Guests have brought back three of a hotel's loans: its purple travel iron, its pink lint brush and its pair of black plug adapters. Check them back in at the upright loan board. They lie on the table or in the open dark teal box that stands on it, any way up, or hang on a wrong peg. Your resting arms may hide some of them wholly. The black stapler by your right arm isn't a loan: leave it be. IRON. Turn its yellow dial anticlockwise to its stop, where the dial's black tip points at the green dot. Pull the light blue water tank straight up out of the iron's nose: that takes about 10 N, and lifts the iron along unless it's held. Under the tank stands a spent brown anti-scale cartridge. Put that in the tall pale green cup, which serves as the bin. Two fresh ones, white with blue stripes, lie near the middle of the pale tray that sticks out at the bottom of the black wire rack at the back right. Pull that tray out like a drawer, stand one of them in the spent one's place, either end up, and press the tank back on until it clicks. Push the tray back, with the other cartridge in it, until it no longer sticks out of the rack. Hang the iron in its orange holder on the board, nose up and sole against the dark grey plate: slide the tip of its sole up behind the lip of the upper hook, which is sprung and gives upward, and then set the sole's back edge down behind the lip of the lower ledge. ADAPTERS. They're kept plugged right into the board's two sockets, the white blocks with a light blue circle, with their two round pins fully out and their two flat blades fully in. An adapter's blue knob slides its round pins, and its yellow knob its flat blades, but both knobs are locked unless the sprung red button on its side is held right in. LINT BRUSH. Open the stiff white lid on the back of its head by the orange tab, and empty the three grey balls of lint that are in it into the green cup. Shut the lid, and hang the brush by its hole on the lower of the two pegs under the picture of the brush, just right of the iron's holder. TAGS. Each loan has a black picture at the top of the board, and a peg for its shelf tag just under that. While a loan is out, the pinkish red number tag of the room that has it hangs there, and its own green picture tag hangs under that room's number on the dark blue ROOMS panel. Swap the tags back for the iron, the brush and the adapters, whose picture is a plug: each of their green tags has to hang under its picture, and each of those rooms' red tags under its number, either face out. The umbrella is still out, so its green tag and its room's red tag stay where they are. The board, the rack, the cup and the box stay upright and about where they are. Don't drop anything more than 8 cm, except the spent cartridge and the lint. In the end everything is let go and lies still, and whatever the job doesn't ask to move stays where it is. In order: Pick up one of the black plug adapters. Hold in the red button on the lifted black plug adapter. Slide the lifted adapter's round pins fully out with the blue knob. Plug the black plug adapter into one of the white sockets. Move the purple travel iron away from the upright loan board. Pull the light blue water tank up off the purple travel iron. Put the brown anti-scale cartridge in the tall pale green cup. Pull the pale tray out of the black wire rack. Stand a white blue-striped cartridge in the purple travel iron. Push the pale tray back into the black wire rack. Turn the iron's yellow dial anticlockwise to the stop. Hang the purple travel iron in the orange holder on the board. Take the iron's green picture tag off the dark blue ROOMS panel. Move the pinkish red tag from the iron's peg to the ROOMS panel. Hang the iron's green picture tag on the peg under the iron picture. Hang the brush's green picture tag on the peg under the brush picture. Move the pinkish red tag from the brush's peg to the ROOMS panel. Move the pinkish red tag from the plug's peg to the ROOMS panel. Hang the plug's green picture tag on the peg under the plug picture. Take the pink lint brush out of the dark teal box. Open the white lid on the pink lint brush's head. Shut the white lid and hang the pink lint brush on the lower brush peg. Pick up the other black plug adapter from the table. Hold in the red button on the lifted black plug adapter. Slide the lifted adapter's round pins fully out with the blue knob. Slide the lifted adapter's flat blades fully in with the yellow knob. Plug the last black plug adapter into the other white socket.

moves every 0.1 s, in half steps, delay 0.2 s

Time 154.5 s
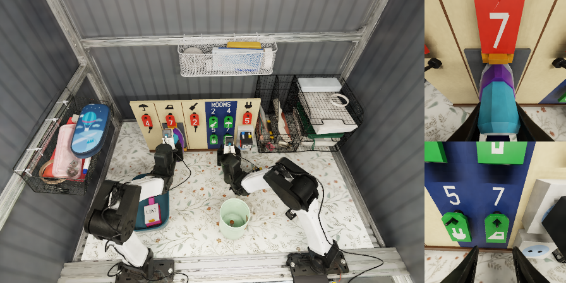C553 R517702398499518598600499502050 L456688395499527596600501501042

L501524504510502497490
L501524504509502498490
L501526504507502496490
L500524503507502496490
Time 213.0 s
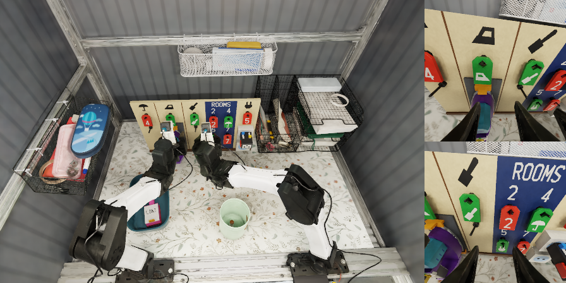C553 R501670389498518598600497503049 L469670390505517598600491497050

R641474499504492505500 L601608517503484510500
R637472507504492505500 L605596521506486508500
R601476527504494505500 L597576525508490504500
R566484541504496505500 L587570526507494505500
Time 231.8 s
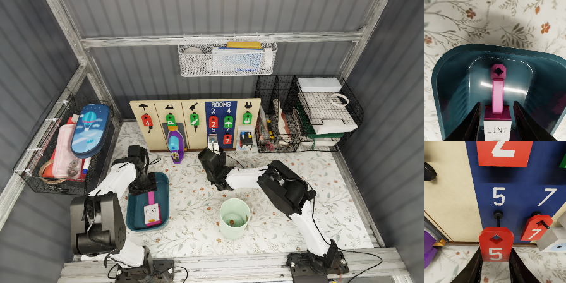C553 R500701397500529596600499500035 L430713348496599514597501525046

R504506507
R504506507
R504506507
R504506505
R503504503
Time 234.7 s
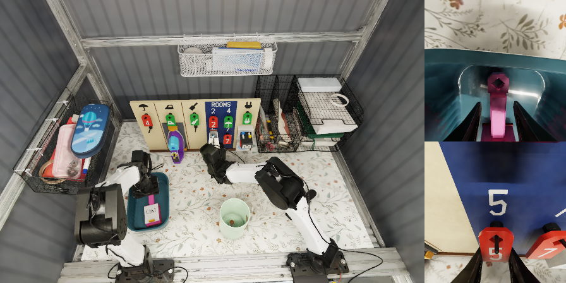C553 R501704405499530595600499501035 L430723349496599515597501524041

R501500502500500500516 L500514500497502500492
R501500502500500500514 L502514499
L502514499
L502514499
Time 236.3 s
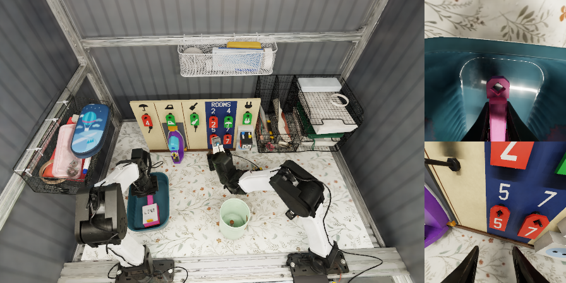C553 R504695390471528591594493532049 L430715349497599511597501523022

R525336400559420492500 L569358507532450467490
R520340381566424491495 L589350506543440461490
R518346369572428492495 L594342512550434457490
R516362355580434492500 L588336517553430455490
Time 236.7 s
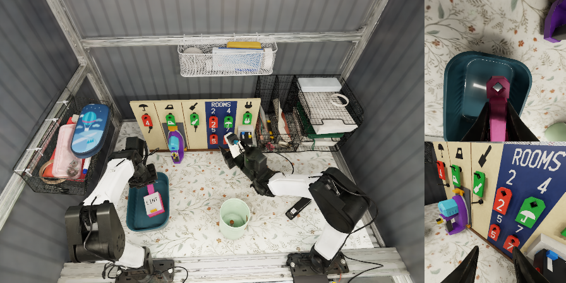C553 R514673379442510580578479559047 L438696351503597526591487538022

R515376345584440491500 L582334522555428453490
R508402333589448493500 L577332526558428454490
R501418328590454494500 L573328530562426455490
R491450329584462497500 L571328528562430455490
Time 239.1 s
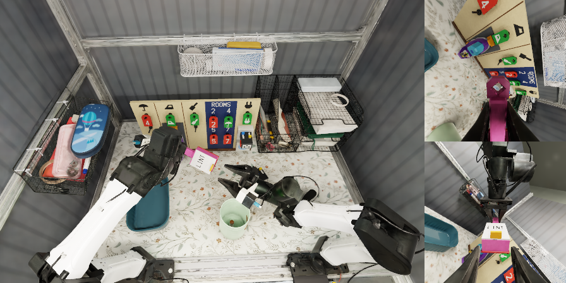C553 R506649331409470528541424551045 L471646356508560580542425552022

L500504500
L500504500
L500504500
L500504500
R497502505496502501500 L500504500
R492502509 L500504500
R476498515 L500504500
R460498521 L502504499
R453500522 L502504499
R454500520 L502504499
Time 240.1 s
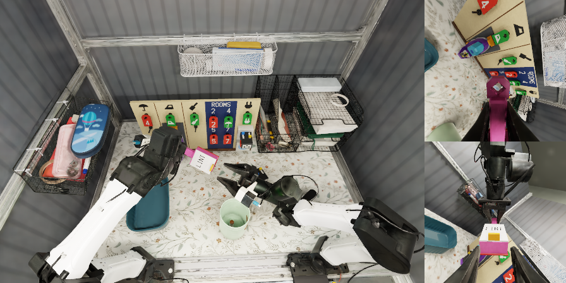C553 R504647333409469529542425551045 L471646356508560580542425552022

R465502514 L500504500
R472506511 L500504500
R482516510495502494489 L500504500
R487522509495502494489 L502504499
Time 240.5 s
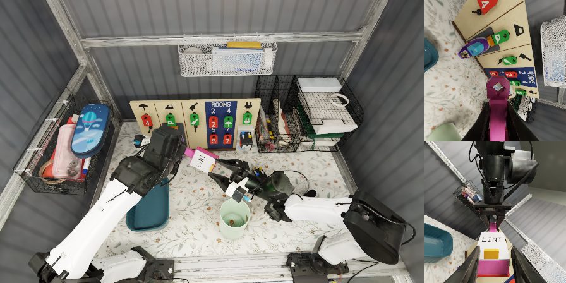C553 R499644334410467528543426551045 L471646356508560580542425552022

R489524509495500494487 L502504499
R491522508496500495492 L500504500
R492518506496500495500 L500504500
R495516507 L500504500
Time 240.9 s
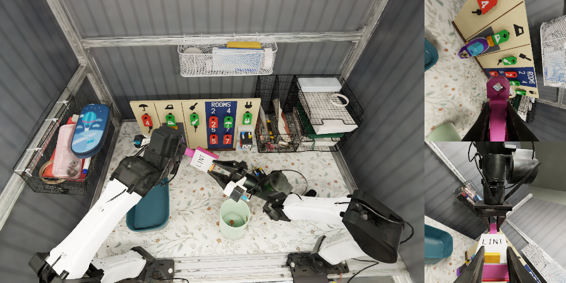C553 R498645334410468528543426551027 L471645356508559580541425552022

R497512505 L502506499
R497510505 L500504500
R497508505497502497473 L502504499
R498506504499502498473
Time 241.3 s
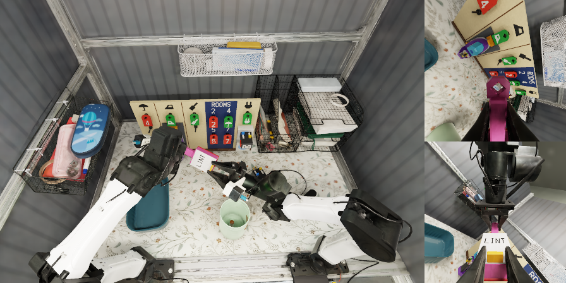C553 R497646335409469528542426552027 L471646356508560580542425552022

R500506503499502498480
R500506503499502498480
R500504503499502498480
R499512508496504495490
R497520515494508492490
R498532520484522482490
R498542525477534470490
R501540520471550459490
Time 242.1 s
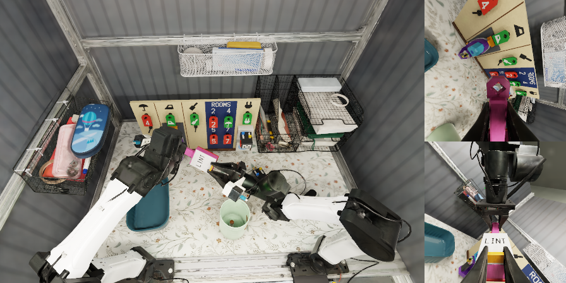C553 R497646335409469529542426552021 L470646356507560580542426552022

R506540519467560449490 L503496497
R506534516466564448490 L504498499
R509530513467566446490 L504496499
R510530512467564446490 L504496499
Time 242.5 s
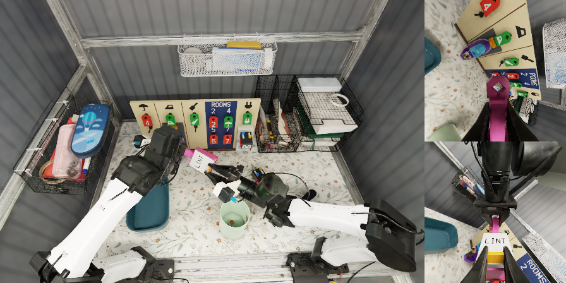C553 R494644333414486549542426553021 L470647356506560579542426553022

R513528510469564448490 L504496499
R511524507471560451490 L504496499
R507518505472556455490 L500496500
R498510504477544464490 L498496501
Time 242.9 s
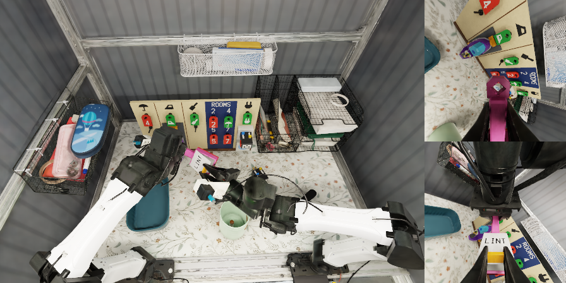C553 R491640330429510570542426553021 L471647356508561579542426553022

R494502502482534473490 L498496501
R497502500490518485490 L497496500
R497500500495506494490
hold
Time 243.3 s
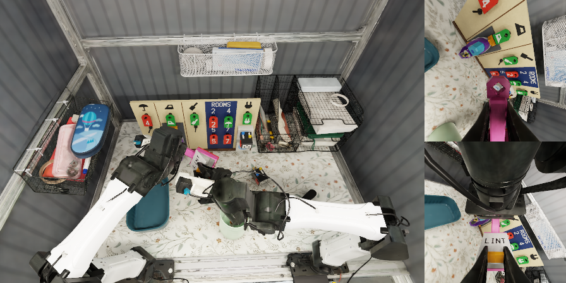C553 R488638330446525580542425552021 L471646356508560580542426552022

hold
R499504498499498498519
R499502498499498498519
R499502498500498500517
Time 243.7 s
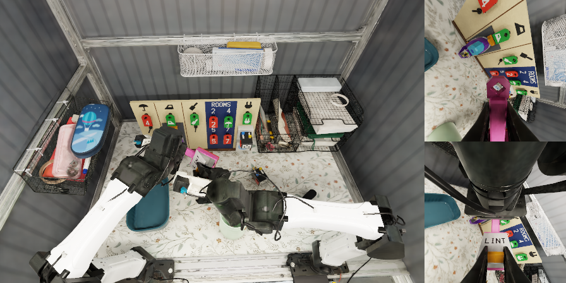C553 R488638330446526580542425552022 L471646356508560579542426552022

L496500501
L494500502
L494500502
R500502500 L496500501
R503502500500500500500
R512500490
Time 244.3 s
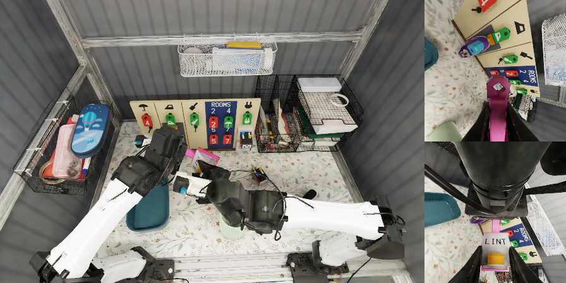C553 R488638330446526580541425552039 L472646355509560579542426552022

R522498479499502498500 L496500501
R527492467
R533486459501500502500
R528482468
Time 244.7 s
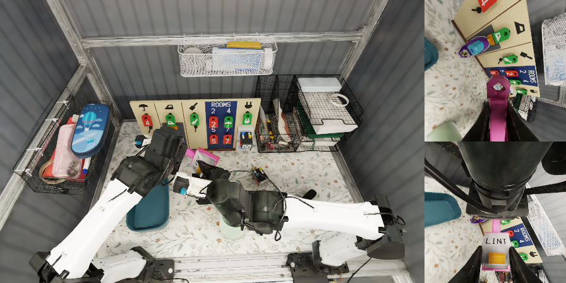C553 R488639329447528580540425553039 L472646355509560579542426552022

R524482482501502507500
R516484494500504506500
R513490497
R512488495
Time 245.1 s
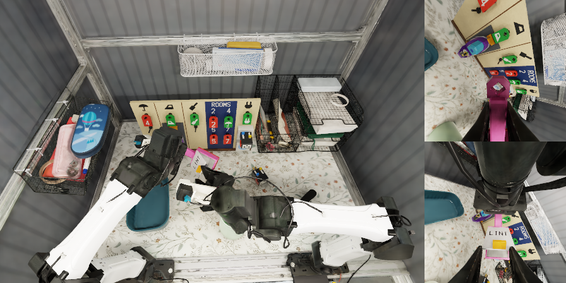C553 R490638325446527580539425553039 L472646355509560580542425551022

R510486497502502506500
R509484495502502506500
R507488496
R503492497
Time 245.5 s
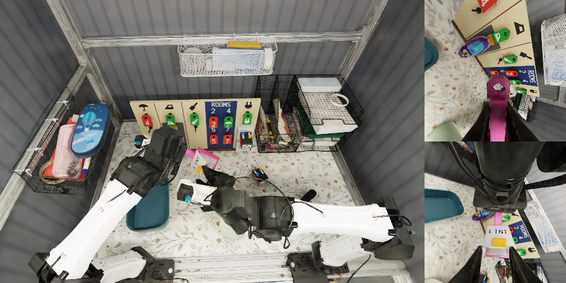C553 R491638325447527580540425552039 L471646355509560579542425552022

hold
hold
hold
hold
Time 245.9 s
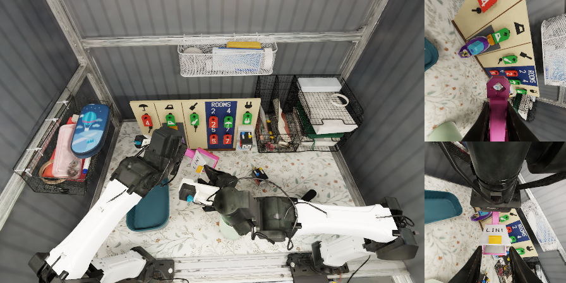C553 R492637324447526581541425552039 L471646355509560580542425552022

hold
hold
hold
hold
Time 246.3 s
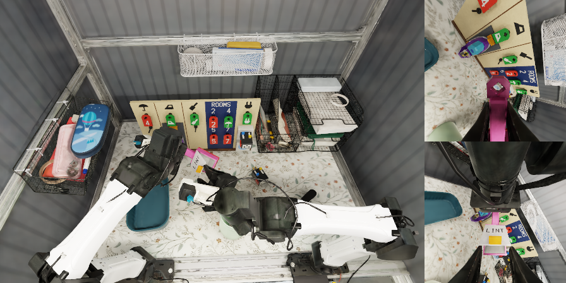C553 R492636324447526581542425552039 L471646355509560579542426552022

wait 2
R502512480493484498500 L501498502
R505520459486470499500 L503496503503502500490
R528530419476446499500 L520492502510512505490
R549530385466428500500 L538486499519524510490
R568532361462416501500 L579488488530546519490
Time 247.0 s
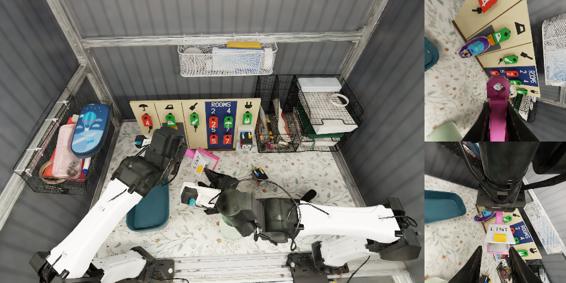C553 R493639320439529574536428559039 L472646356508560579543426552022

R573534351460410500500 L614486474540564526490
R573542357462412498500 L635482464546576529490
R571548361465416496500 L639478463550580528490
R555542395474436494500 L639476463550582528490
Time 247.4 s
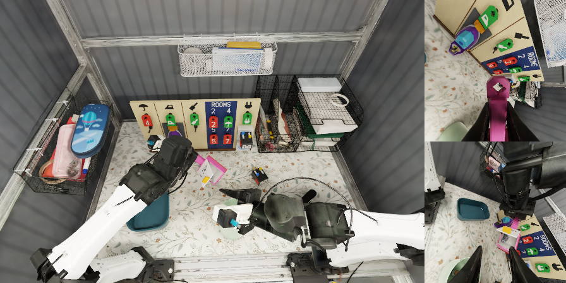C553 R507640302415534540513440579039 L486650351523554581564429530022

R540532427479454494500 L642478458549584527490
R517522462489474493500 L646480452549588527490
R509520482494486492500 L650488451549588527490
R502520490496492493500 L652492450549588527490
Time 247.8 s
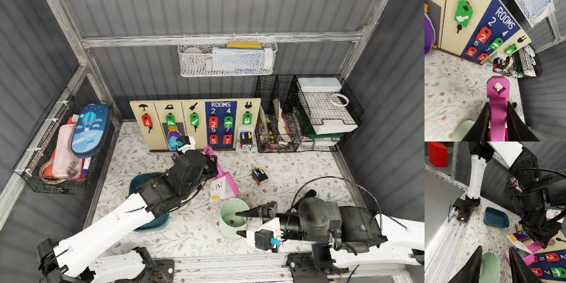C553 R516642290407533514494448585039 L505651345547545576578439488022

R500518494496496493500 L652488450548586522490
R502516496498496491500 L620464453552570503490
R500514497498496494500 L590438455555556482490
R502514496498496494500 L533410456556536455490
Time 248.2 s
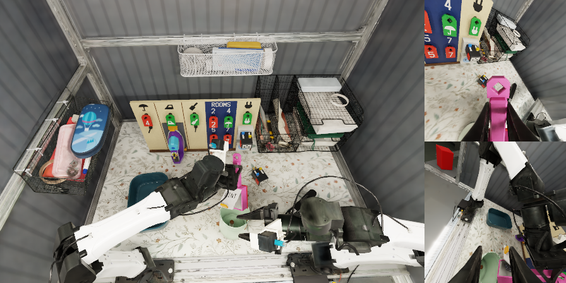C553 R516643289407534512493449585039 L525657339566544561575457450022

R500510497 L491400452555520438490
R500508497 L460390447554512428490
R499506498 L450376448556510421490
L446378446558508417490
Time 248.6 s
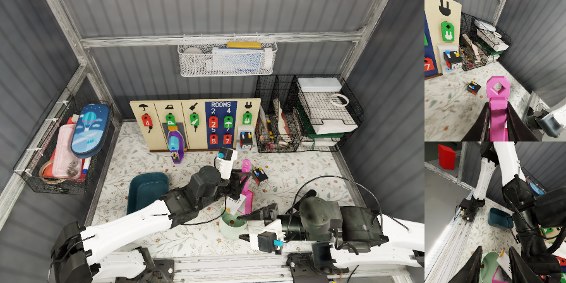C553 R516644288407536511490450586039 L525655334577522560562457435022

L439386441558508417490
L433404439556508421490
L427412436556508424490
L441430443546508437490
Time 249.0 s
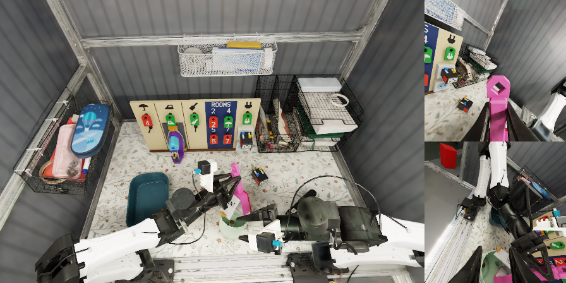C553 R516645288408537510489450586039 L517651329578486561549454426022

L456450451538508452490
L475460464527506470490
L485470473520506483490
L491468477517506489490
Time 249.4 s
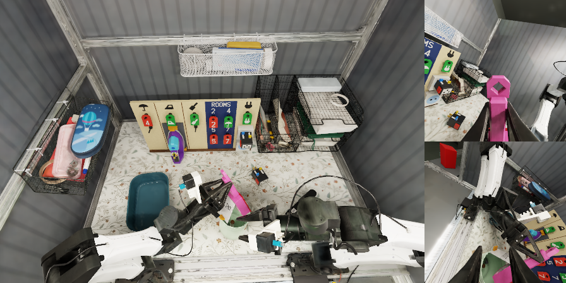C553 R516645288408537510489450586039 L511650325574465557540455420022

L495474478512506492490
L497482479512508495490
L499484480510508497490
L499484480510506497490
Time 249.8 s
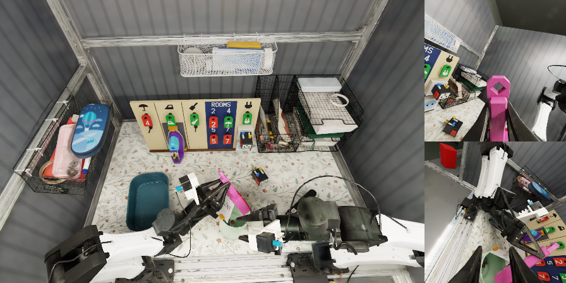C553 R516645288408537510489450586039 L510648324572461557539455419022

L499484480510506497490
L499486483509506495490
L497486487507504496490
L498490491506502498490
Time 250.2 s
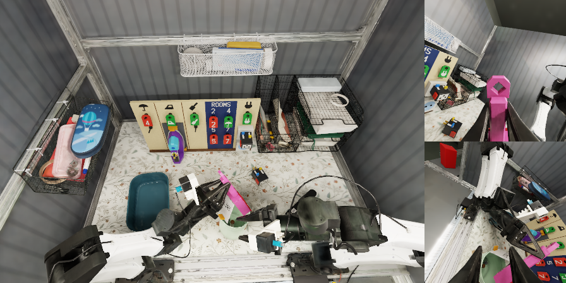C553 R516645288408537510489450586039 L510647323573459555537457418022

L499496496
hold
hold
hold
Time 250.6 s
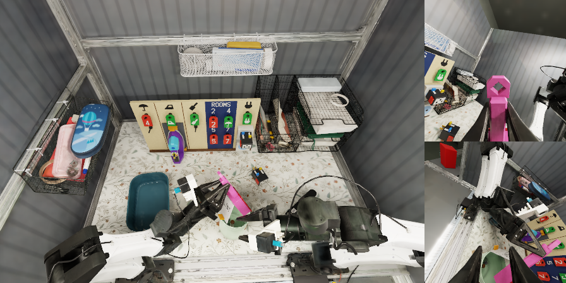C553 R516645288408537510489450586039 L510646322573456553536459416022

hold
R493484511485508516500 L487506522481494487490
R490468522470516533500 L471510543462490474490
R487468550446530554500 L447516577440480454490
R490472569428540567500 L429526602424470439490
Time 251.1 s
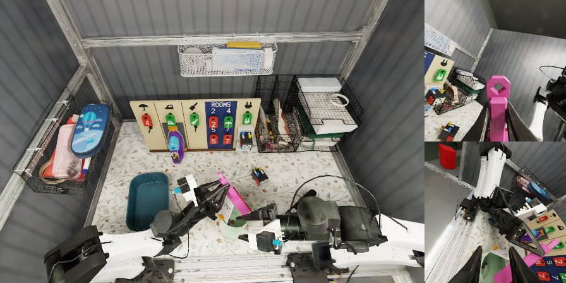C553 R515644290407534512494453588039 L509646323571456555535454418022

R496472585419546577500 L415530617421464426490
R496468588415548583500 L409530622422460417490
R498470591415550583500 L407522619432456408490
R502472592415552585500 L407512616443454402490
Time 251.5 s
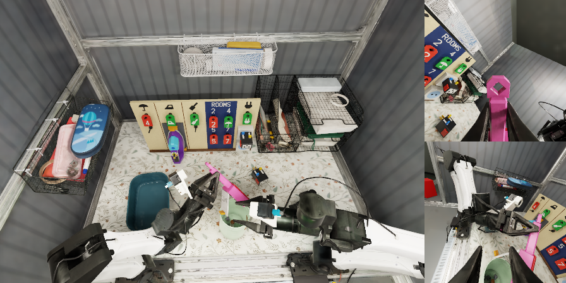C553 R514646303405514527526488596039 L500651337550464579528421446022

R506478597415556585500 L408516615453452398490
R509492603414558581500 L409520612462448396490
R510502604413558579500 L412520609471448398490
R514506603416560580500 L415520604481446401490
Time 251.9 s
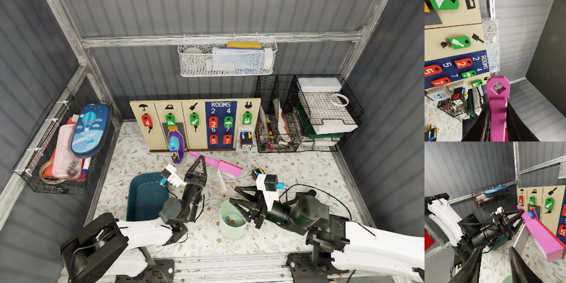C553 R513646316413498549545537581039 L488654354514472595499404472022

R511510596420556576500 L432516584488456421490
R507508591425554572500 L451516566492466444490
R493494585446540557500 L473514539493480470490
R480478578467526541500 L487510524494490487490
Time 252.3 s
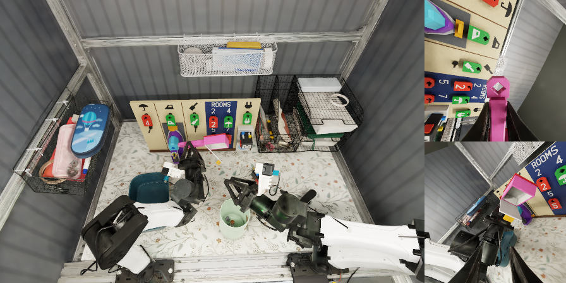C553 R511653330430501572547577544039 L478655367482479596466410474022

R476478565484516524500 L495512515495494494490
R476486552493508514500 L496510514496496498490
R485490529498504507500 L496508514496496498490
R490490513 L498508513496496498490
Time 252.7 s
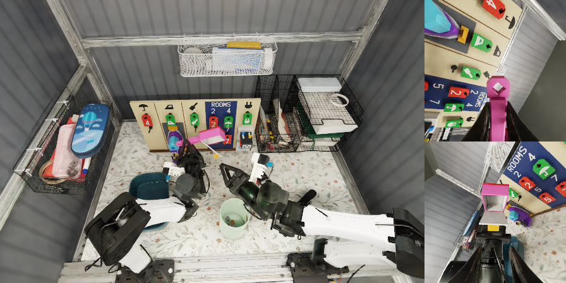C553 R508652341440503580540588527039 L476655369478480595462411473022

R494488502 L498508513
R496486501 L499508511
R496488501 L499506508
R496488501 L500504506
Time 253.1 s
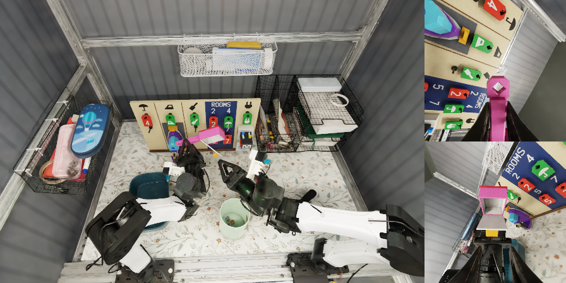C553 R507652343441503581540588526039 L476656370476481595462411473022

R496490501
R496496501
hold
hold
